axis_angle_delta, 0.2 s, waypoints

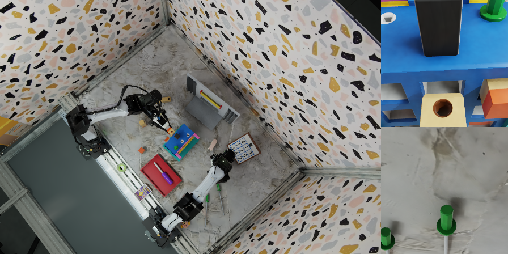R 359 -313 77, -21 -36 -91, 87 -50 -1, 35. L 336 54 187, 9 -90 -42, -100 -10 0, 25. Camera 289 -169 1508, 10 12 -99, 76 -65 0

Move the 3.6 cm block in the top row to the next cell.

right position: -0.1 0.0 0.0; rotation: 0.49 -0.73 -0.48 0.3; gripper: 3.6
left position: 0.0 -0.1 0.1; rotation: -0.32 -0.30 0.90 0.9; gripper: 0.0
